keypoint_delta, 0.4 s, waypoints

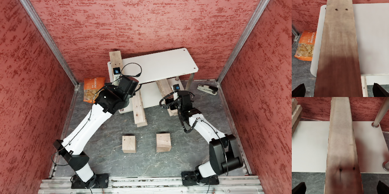R 157 825 539, -22 56 80, 96 0 26, 92. L -138 630 483, -18 56 81, 98 1 21, 85. Camera 1005, -1 83 56, 100 2 0

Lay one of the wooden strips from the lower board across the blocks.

R500547515493498497501497503 L500483472504490509489487505
